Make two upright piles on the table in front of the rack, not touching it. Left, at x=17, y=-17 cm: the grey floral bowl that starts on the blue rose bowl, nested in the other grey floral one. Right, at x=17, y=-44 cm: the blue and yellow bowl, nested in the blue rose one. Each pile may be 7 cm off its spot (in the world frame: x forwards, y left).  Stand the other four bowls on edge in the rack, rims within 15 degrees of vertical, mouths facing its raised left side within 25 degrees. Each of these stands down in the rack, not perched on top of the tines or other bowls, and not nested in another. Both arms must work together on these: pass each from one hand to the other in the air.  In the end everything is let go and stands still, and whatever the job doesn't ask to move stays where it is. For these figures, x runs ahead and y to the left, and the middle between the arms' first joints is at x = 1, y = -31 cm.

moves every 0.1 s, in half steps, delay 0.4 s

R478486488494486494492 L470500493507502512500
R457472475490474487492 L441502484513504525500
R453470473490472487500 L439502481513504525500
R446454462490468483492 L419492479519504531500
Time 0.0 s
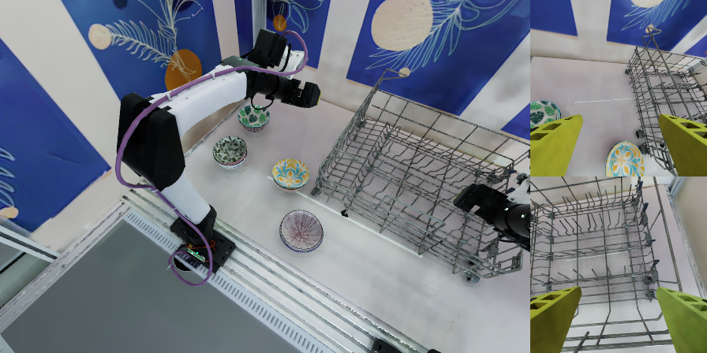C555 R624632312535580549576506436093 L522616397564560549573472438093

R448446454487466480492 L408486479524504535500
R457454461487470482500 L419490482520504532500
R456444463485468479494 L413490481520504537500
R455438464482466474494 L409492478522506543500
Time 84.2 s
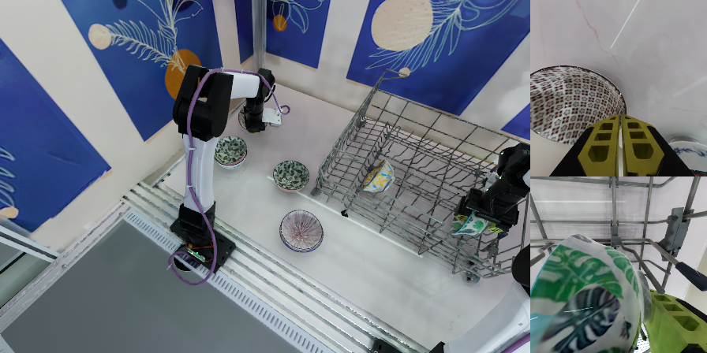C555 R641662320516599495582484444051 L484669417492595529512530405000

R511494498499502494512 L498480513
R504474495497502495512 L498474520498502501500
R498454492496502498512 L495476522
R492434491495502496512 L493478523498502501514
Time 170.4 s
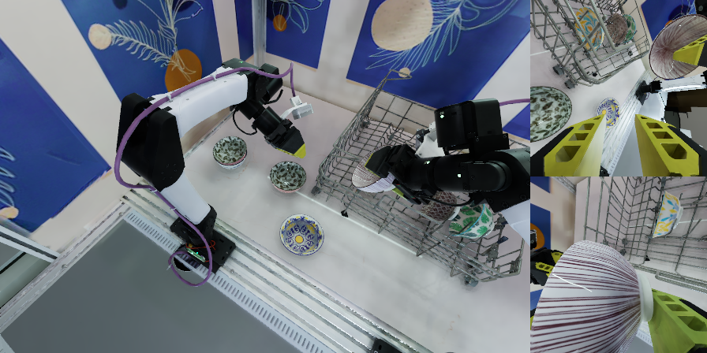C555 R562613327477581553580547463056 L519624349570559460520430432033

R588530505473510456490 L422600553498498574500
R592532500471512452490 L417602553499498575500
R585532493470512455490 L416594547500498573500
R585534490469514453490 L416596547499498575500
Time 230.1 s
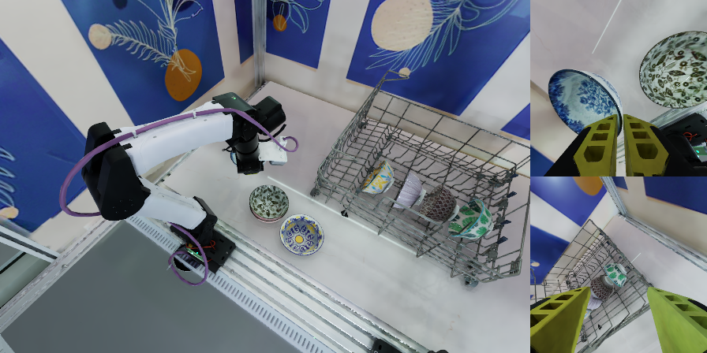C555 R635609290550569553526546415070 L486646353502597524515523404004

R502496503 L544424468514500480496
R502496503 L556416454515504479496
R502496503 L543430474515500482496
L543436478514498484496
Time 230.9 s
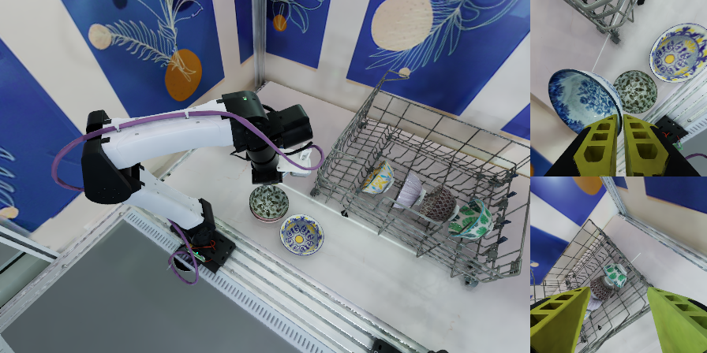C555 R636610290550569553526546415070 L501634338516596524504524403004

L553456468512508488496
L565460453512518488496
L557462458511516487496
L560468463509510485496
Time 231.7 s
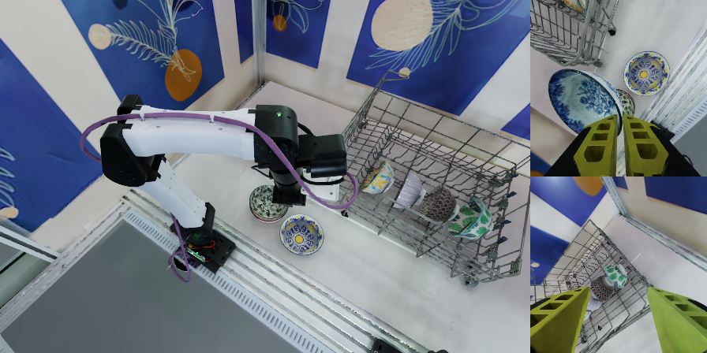C555 R636610290550569553526546415070 L515631322519596522487525404004

L579484461507506481496
L586492452508510483496
L575488461507508481496
L572490461507510484496
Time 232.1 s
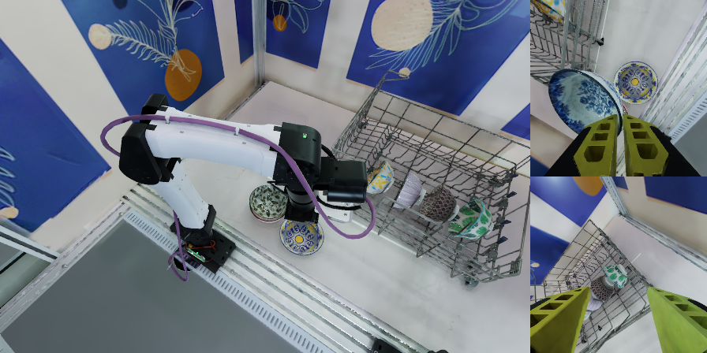C555 R636610290550569553526546415070 L522635314518596522480526405004

L573490458507510484496
L581500445507514489496
L567494457506510487496
L567494457507512489496
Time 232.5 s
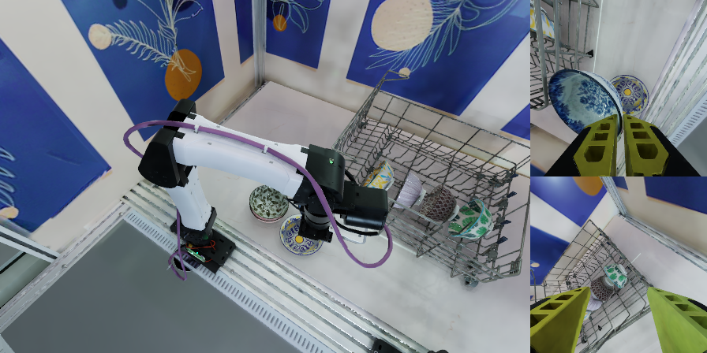C555 R636610290550569553526546415070 L529641307516596522473525407004

L568494454505512490496
L575502442505516492496
L572514437507518496496
L572516437506520499496
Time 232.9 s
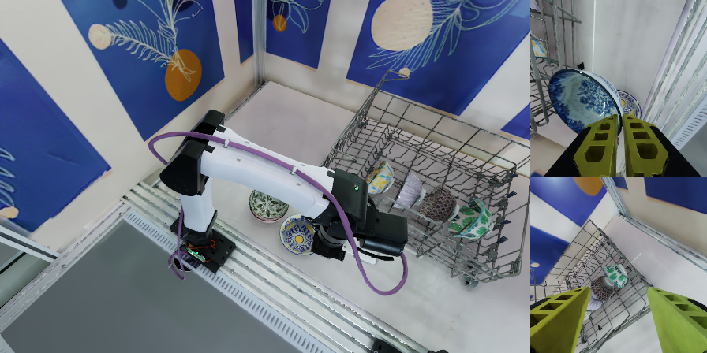C555 R636610290550569553526546415070 L536647300514597522466525409004

L570510438505520497496
L558494453505516492496
L546490460503514493496
L542488465502512492496
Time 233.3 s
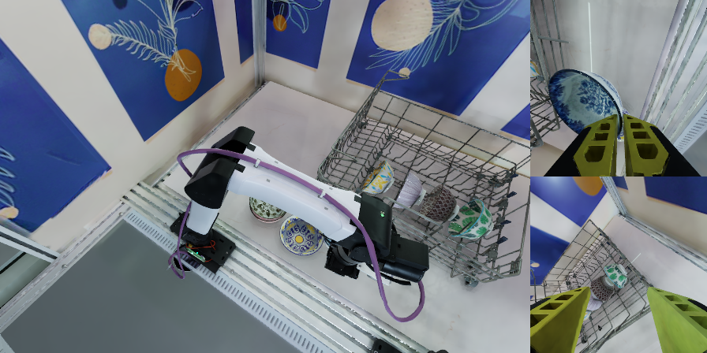C555 R636610290550569553526546415070 L544653292511597522459525412004

L544488464503510493496
L535492465504510495496
L530490468504510495496
L521486473502510496496
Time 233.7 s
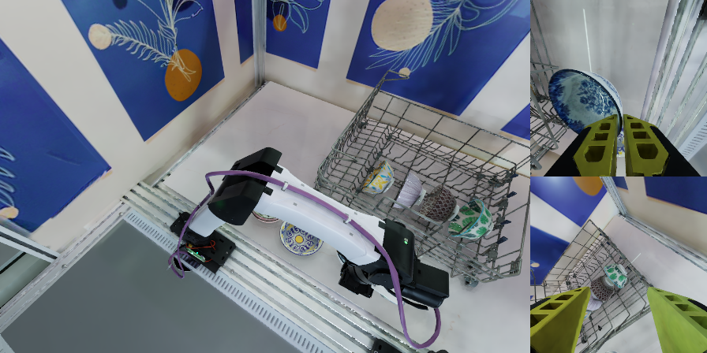C555 R636610290550569553526546415070 L551657286512597522454525415004

L519482477502508496496
L518480480502508496496
L517482478503508498496
L514484477503508498496
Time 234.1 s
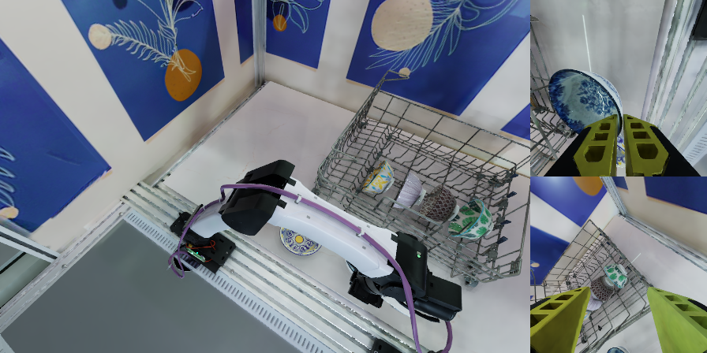C555 R636610290550569553526546415070 L556660282512597522452525416004

L512482478503508498496
L506480482503508498496
L503476486503508498496
L504476488502506496496
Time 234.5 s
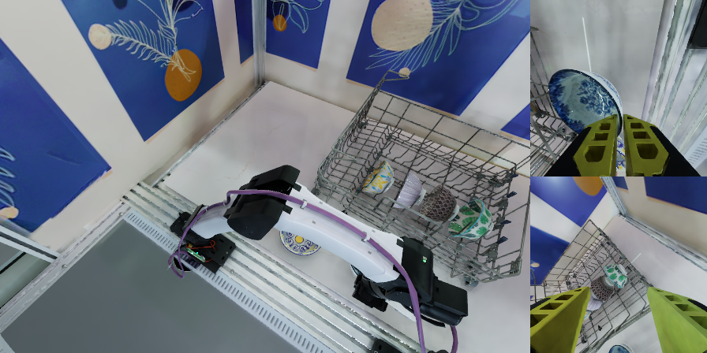C555 R636610290550569553526546415070 L558661280513597522452525416004

L504476488502506496496
L504476488502506496496
L505478490502504496496
L502486496
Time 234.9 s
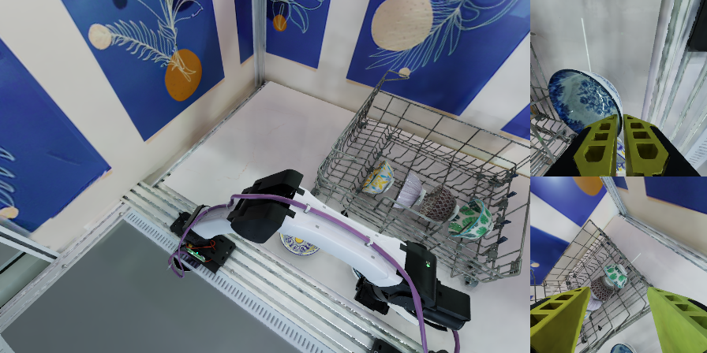C555 R636610290550569553526546415070 L558662280512597522451525417004

L499494503
L500500507
L501502506
L503502505
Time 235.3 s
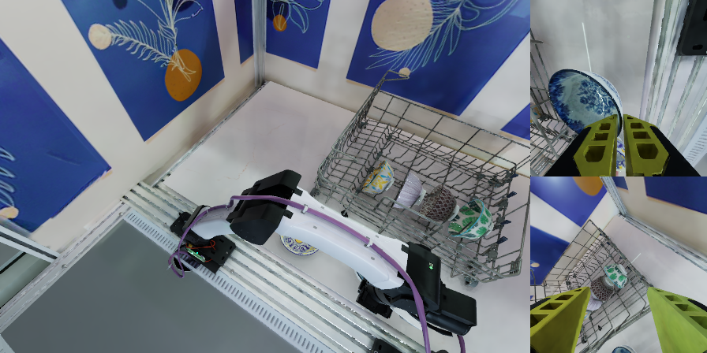C555 R636610290550569553526546415070 L559659277515597521449525418004

L505500504
L504498502
L504498502
hold
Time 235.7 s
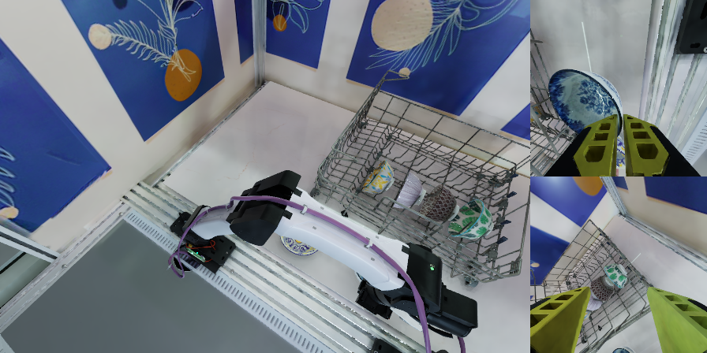C555 R636610290550569553526546415070 L559659278514597522449526418004

hold
hold
L505514497503500493496
L509528495505500490496
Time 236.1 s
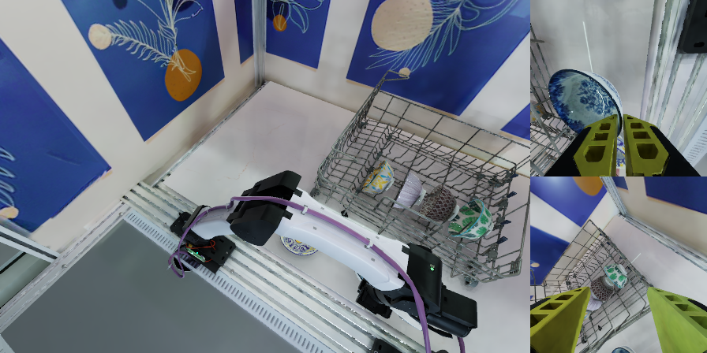C555 R636610290550569553526546415070 L559659278514596523449527418004

L504542495505500490496
L501546494503500493496
L506526494500498493496
L509510495498498492496
L509508495498498492496
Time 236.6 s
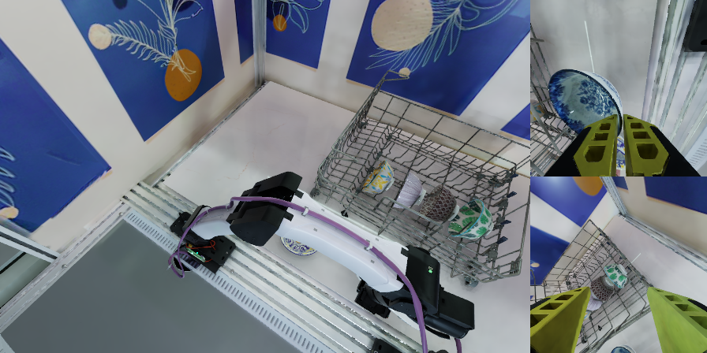C555 R636610290550569553526546415070 L558662279514596526448529420004

L507512496499498494496
L502514496
L502516496
L499520498
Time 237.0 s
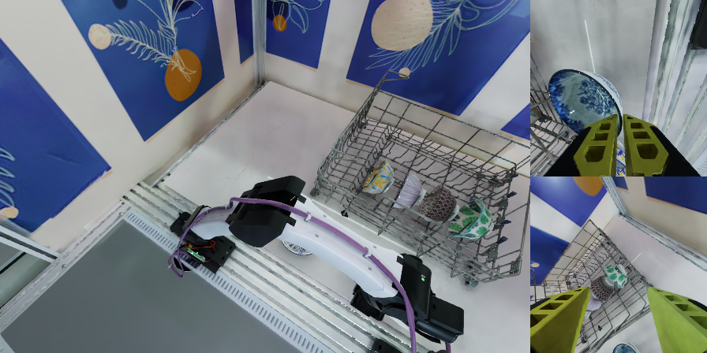C555 R636610290550569553526546415070 L559665278516595526448530420004

L499520498
L499518498
L499512498
L501508497498498497514
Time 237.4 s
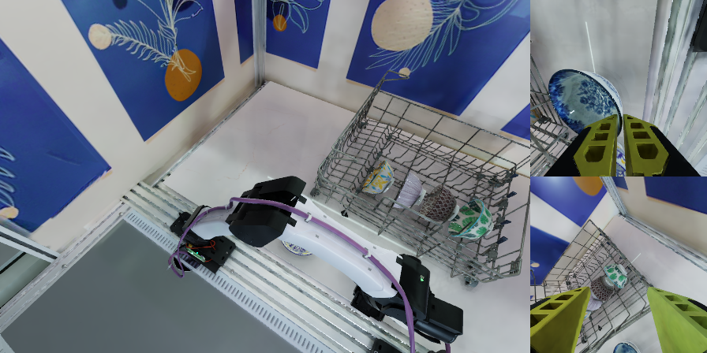C555 R636610290550569553526546415070 L559666278516595526448531420004

L501506497498498497514
L500504496498498497512
L499506494
L497506495
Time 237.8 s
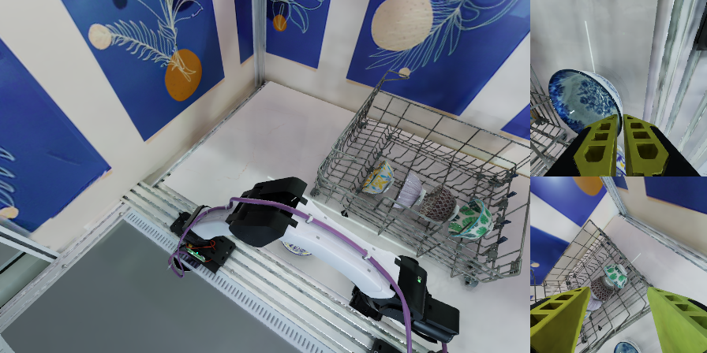C555 R636610290550569553526546415070 L558667279516595527448531420006

L496504493
L490474495498496501500
L481446495500496504500
L473428502502492496510
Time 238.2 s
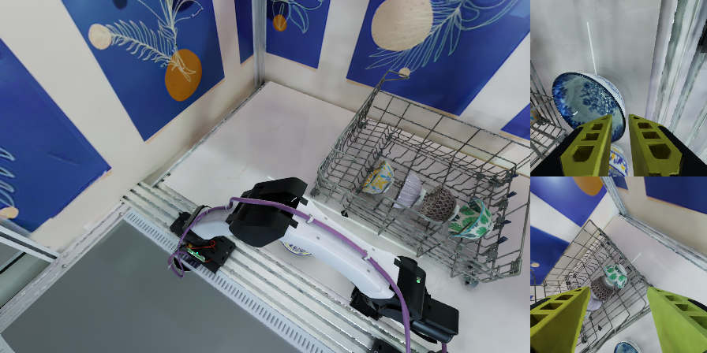C555 R636610290550569553526546415070 L559668279517595527449532420017

L463416513504490491510
L438428536506488491510
L419442552510486494505
L418458557511486495500
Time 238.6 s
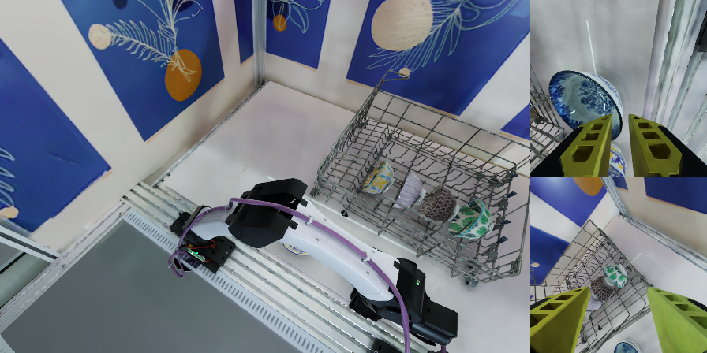C555 R636610290550569553526546415070 L558666277517595527450532419022

L425468553511486495500
L427474549511488495500
L427472549510488494500
L451474535507492493500
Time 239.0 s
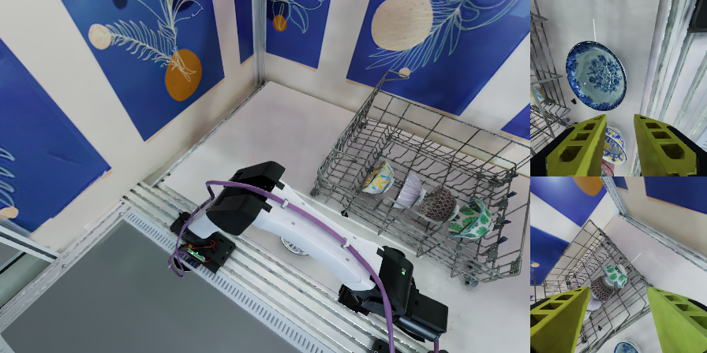C555 R636610290550569553526546415070 L548658283519593531456536418031

L451472535507492493505
L448476537509492495505
L435478542510492496500
L446476538510492496500
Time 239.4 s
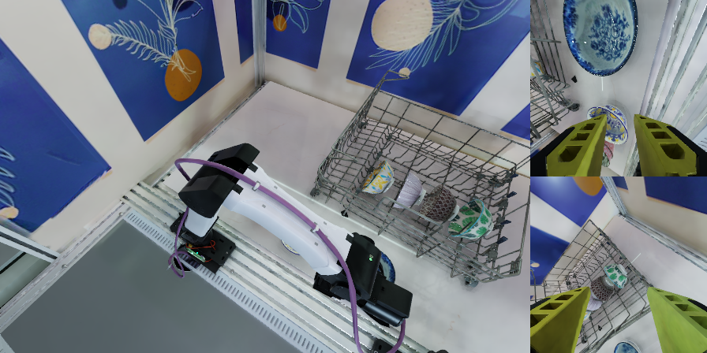C555 R636610290550569553526546415070 L535656290517591537460541418031

L454476533508494498500
L457482529509494499500
L455486530508496502500
L457486529508498502500
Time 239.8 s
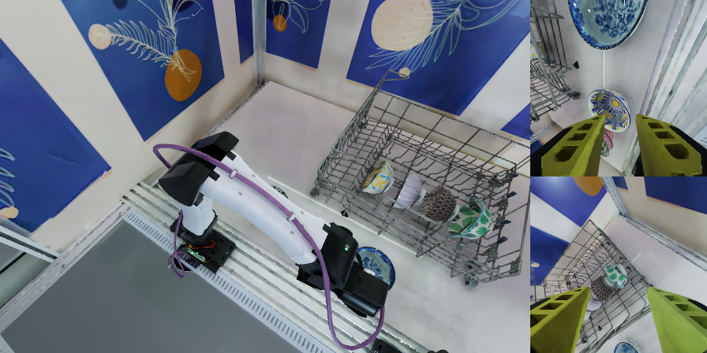C555 R636610290550569553526546415070 L528654294518590540464544418036

L462484526507498503500
L465484524507498503500
L467486523507498503500
L465488524508498505500
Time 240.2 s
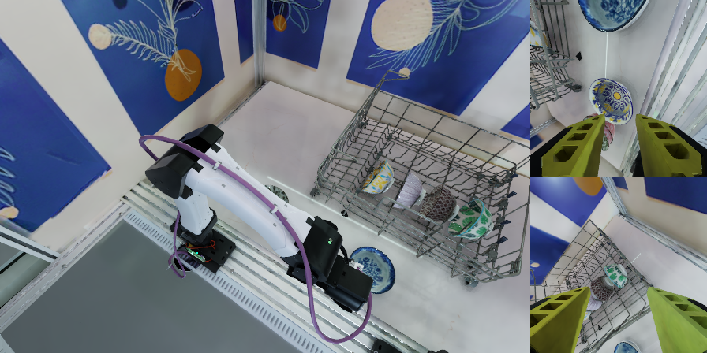C555 R636610290550569553526546415070 L523653297519589541466546418036

L465488524508498505500
L470486521508500505500
L474488518506500506500
L478488518506500506500
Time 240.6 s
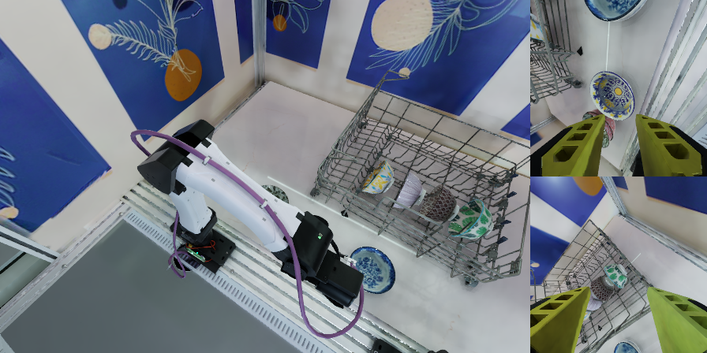C555 R636610290550569553526546415070 L520653298520589542467546417036

L480490517506500506500
L480490517507500507500
L482490516506500506500
L483490515506500506500
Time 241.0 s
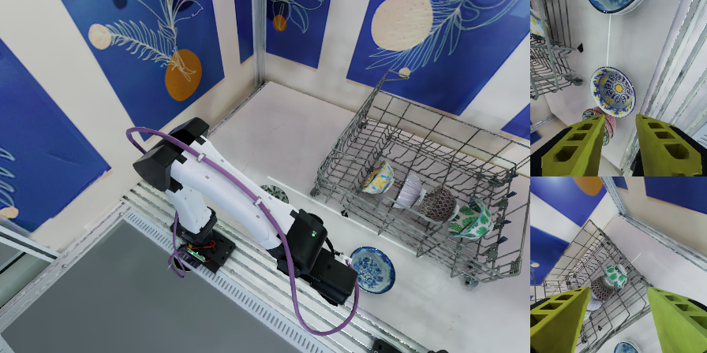C555 R636610290550569553526546415070 L519652299520589542468546418036

L490494511
L493498507
hold
hold
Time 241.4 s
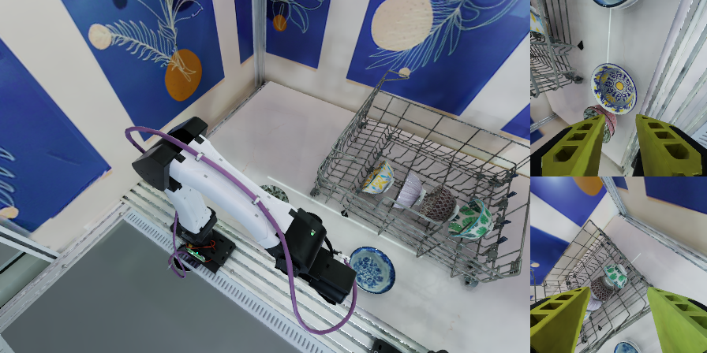C555 R636610290550569553526546415070 L518651300519588543467547418036

hold
hold
hold
L504524491497500499500
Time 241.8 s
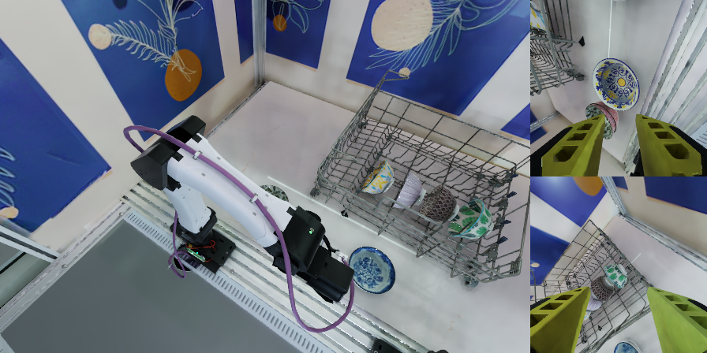C555 R636610290550569553526546415070 L516651301517588545466548419036

L506546482496500500500
L508562479494500501500
L517566473492500498500
L518554472492498498500
L518550475491500496500
L518546475491500496500
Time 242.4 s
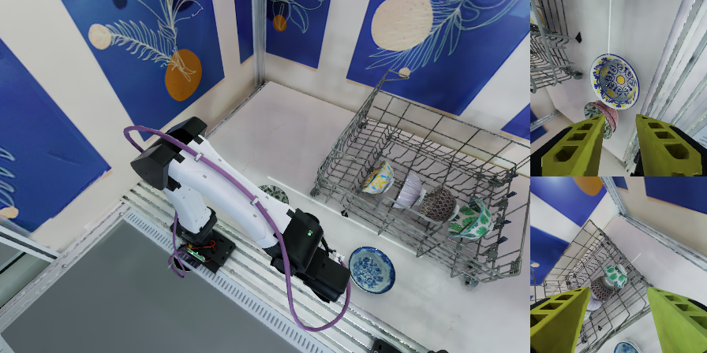C555 R636610290550569553526546415070 L515654302516588546465548420036

L515544479492500498500
L516540483492500498500
L515538486492500498500
L513536490493500500500
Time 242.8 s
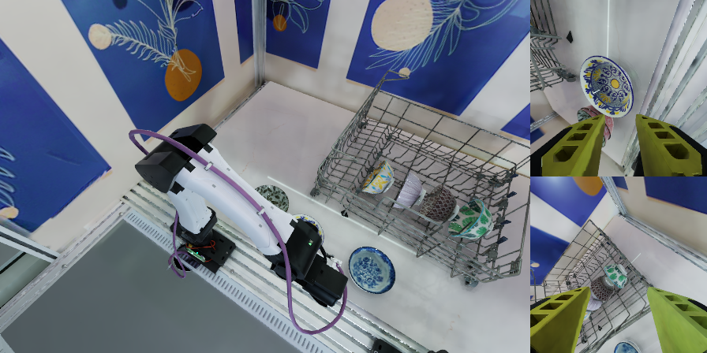C555 R636610290550569553526546415070 L515660301516588546465548420036

L514534492493500500500
L515534493494500501500
L511532495494500501500
L511530495495500503500
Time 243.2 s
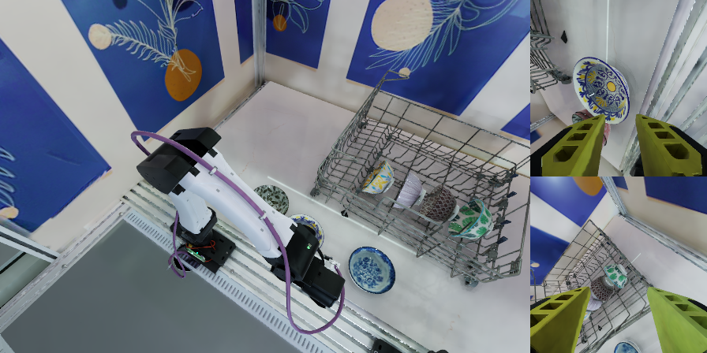C555 R636610290550569553526546415070 L515663301516588545465548420036

L510526494495500503500
L512522493495500503500
L509522492495500503474
L509520492494502501474
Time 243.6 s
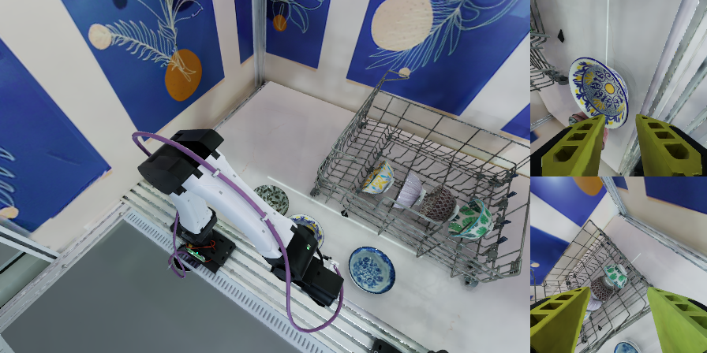C555 R636610290550569553526546415070 L515665302516588545466548419036

L511520491494502501486
L511518491494502501500
L509516492
L505512490
